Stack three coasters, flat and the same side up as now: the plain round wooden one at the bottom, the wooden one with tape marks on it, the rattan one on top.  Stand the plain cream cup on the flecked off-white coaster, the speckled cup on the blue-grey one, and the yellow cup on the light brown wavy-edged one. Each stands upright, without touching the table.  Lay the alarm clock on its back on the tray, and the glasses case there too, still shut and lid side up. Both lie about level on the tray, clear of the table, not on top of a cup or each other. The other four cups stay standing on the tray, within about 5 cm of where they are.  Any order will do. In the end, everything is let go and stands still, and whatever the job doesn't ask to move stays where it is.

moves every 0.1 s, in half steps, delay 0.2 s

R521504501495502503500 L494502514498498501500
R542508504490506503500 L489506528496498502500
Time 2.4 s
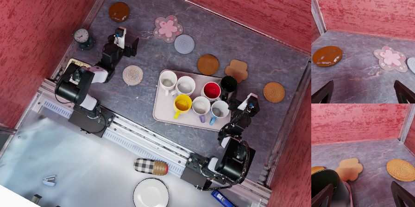C579 R602795316541523588590507456095 L464797388540532586592490461095

R571512508476512510500 L480512559490494507500
R587516515465516515500 L466514585486488511500
R582520514453516523500 L457522608475482517500
R565528506443514530500 L450536613464480522500
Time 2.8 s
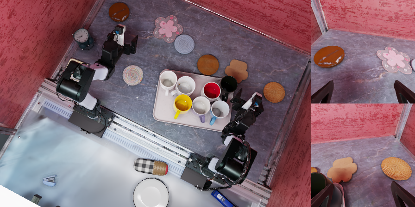C579 R611796318546531583586507450095 L462797395536535587593490466095

R554542496434516539500 L445558607450478526500
R549550487429518546500 L438578592439476530500
R555568480423522553500 L436596571445478524500
R554586469417524558500 L434606556455480522500
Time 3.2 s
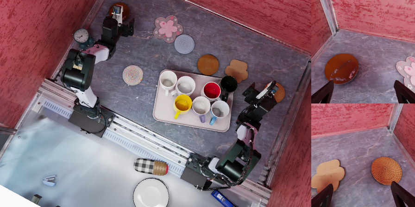C579 R625795323545558567581506441095 L455799419522552583597494478095

R555602462418526564500 L443602530468486516500
R555608458419530566500 L458584518479490512500
R535602454435524554500 L474542510491494509500
R512592452451518541500 L484512512498496505500
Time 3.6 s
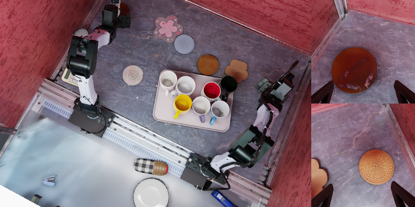C579 R637805325534585541573504431095 L449813424513566574599497486095

R485560450467510529500 L486496513
R487526469481506516500 L488496512
R497502484492504506500 L487498511
R504494494 L486500509
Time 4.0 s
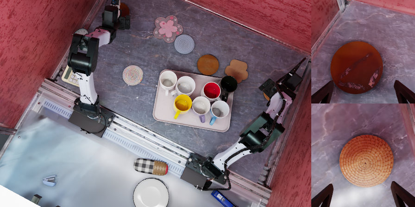C579 R638817320520596521568502426095 L449815424512567574599498486095

R505494496 L488502508
R505494496 L490506503
R505496497 L495508498
R505500496 L498504496
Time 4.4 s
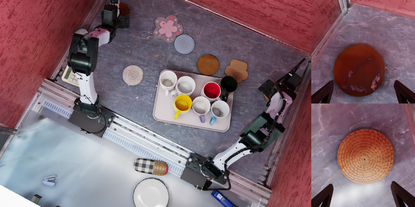C579 R638816320520596520567502426095 L447814426510566574599499487095

R503502496
R501504497
R500504500
hold
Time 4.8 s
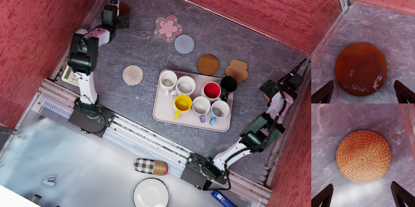C579 R639816319520596520566501425095 L447815425510567574599499487095

hold
hold
hold
hold
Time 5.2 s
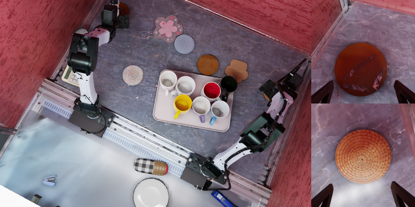C579 R639816319520596519566501425095 L447815425510567574599499487095

R500504500498500501500 L500504500
R500510500 L497510499
R501520497495500504500 L496522495496498500500
R500530496494500505500 L493534495494498501500
R501532493494500505500 L492542493494498501500
R498530492494500505500 L491542491494498501500
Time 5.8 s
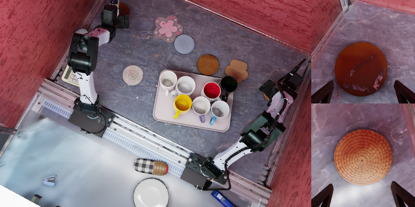C579 R639819319519597518566501425095 L447816425510568573599499488095

R498522492495500504500 L494534492
R497518495 L497528493496498500500
R497512495497500504500 L498524492
R496510497 L497522493
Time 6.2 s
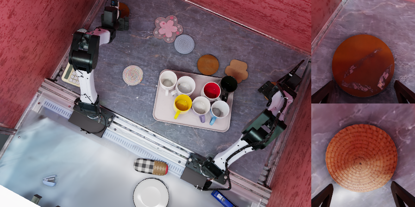C579 R639823318517597515566500425095 L446821424509570571599500488095

R496508497 L497516495
R496506497 L498512496
R496504497 L498510496
R496502497 L498510496
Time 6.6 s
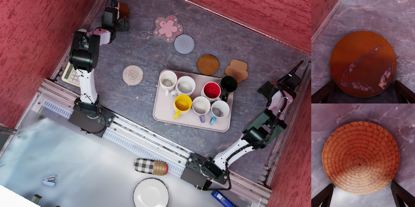C579 R639824318516598514566500425095 L446822424508571570599500488095

R496502497 L498510496
R496502497 L497510495
R496502497 L497508495
R496502497 L498504496
R496502497 L498504496
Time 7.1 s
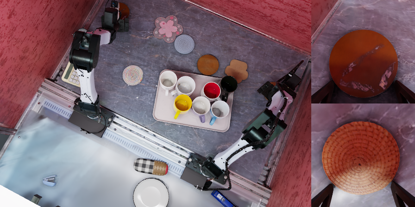C579 R639824318516598514566500425095 L446823424508570570599500488095

R497502499 L498504496
R497502499 L498504496
R498502496 L498504496
R499502498 L498504496
L500504496
L498504496
L498504496
L498504496
L498504496
L498504496
L498504496
L501504497
L501504497
L499504498
L499504498
L501504497
R501502502 L500502500
R502504504 L501502502
R506504508 L501500506
R509504514 L501498511
R511502514 L501498515
R511502514 L502498517
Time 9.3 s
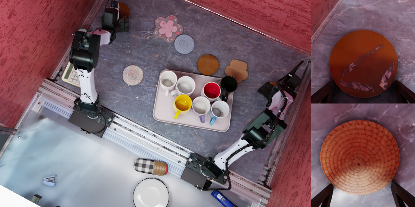C579 R639824318516598514566500425095 L446823424508571570599500489095

R510502511 L503498516
R509502509 L505498515
R506502508 L504498513
R505502506 L506498513
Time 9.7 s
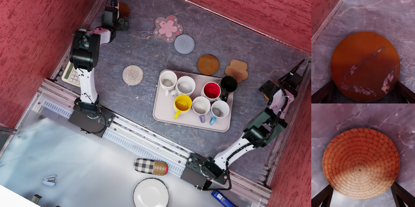C579 R641824320516598514566500425095 L445823425507571570599500490095

R505502506 L506496513
R505502506 L505496511
R505502506 L507496510
R504502505 L507498510
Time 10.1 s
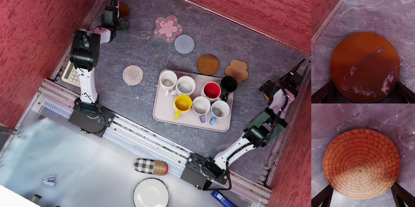C579 R641824320515598514566500425095 L445823426507571570600500490095

R504502505 L507496510
R504502503 L506496508
L505496506
L504496505
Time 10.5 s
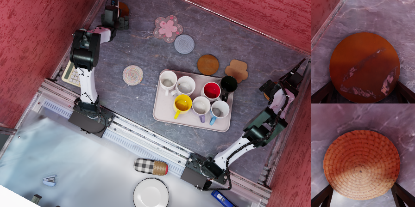C579 R641824320516598514566500425095 L445823426507571570600500490095

L504496505
L504496505
L504496503
L504496503
L503498501
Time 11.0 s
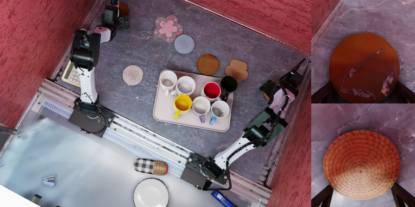C579 R641824320516598514566500425095 L445823427507571570600500490095

L503498501
R501502502 L503496501
L503498501
R504502503 L503498501
R504502505 L503498501
R504502505500502500500
R504502503
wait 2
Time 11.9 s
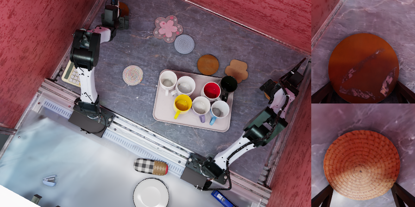C579 R642824321516598514566500425095 L445823427508571570599500489095

hold
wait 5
L500498500501500502494
L500498500501500502494
R498502496 L500498500501500502488
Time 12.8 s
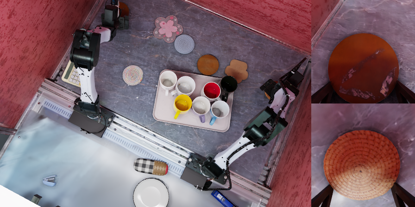C579 R642824321516598514565500424095 L445823427508571570599500489094

L500498500501500502494
L500498500500498500494
L500498500500498500494
L498498501500500500504
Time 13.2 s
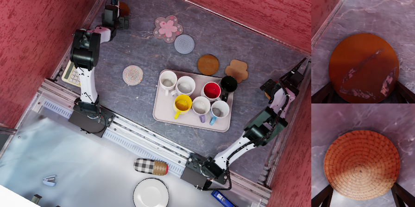C579 R642824321516598514565500424095 L445823427508571570599500489094

R498502496
hold
hold
R498502496
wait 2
L501494502
L501490502503500501500
L502478504504500500500
L501468506506500499500
L500456509508500498500
L503446510513500498500
L503434512514500497500
L503424514516500497500
L502424517516500497500
L503430514516500497500
L503444512513500498500
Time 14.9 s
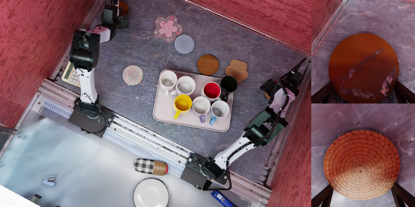C579 R642824321516598514565500424095 L446820427508570571599499489094

L503450512513500498500
L503454510510500497500
R498502496 L501454511510500497500
L501452511510500497500
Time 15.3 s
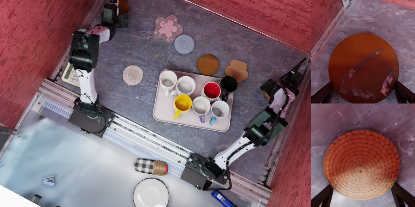C579 R642824321516598514565500424095 L446819428508569572599499489094

L502452513513500498500
L503456512513500498500
R498502496 L503468510508500498500
L502484508
L500496504
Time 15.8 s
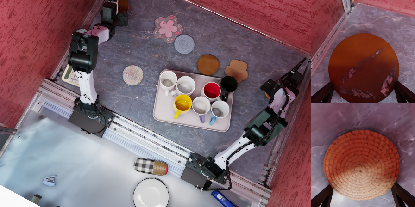C579 R642824321516598514565500424095 L446813428509566574599499489094

L500498504
L502498504
L502498504
L500498504
L500498504
L502498504
L502498504
R498502496
hold
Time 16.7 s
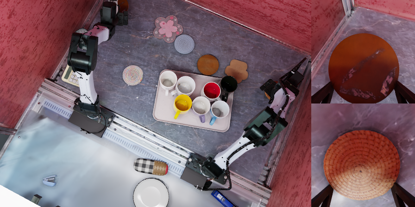C579 R642824321516598514565500424095 L446812429509566575599499489094

hold
R498502496 L500504500
L500504500
L500504500
L499504498
R498502496 L499506498
R496502495 L499506498
R495502494 L499506498
R491502491 L499504498
R488502488 L499504498
R488502488 L501504497
R488504488 L501504497
R488504488 L499504498
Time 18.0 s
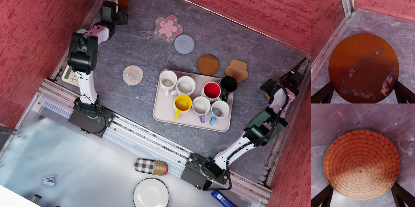C579 R642824321517598515565500424095 L446812429509565575599499489094

R490504489 L499504498
R492504493 L499504498
R496504495 L499504498
R499504498 L499504498
R502502499 L501504497
R503502501 L499504498
R503502501 L499504498
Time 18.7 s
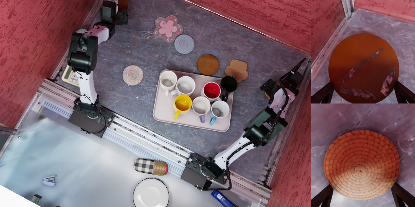C579 R642824321516598514565500424095 L446812429509565575599499489094

R503502501 L499504498
R503500501 L499504498
L501504497
hold
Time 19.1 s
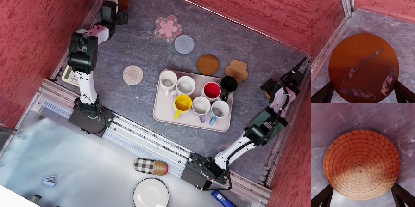C579 R643824322516598514565500424095 L446812429509565575599499489094

L499504498
hold
L499504498
L502504499
hold
L499504498
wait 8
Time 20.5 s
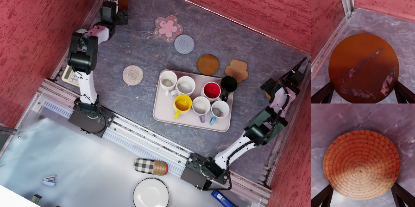C579 R643824322516598514565500424095 L446812429509566575599499489094

R502502499499502498495
R502500499499502498495
R500500500502502499495
R500500500502500499507
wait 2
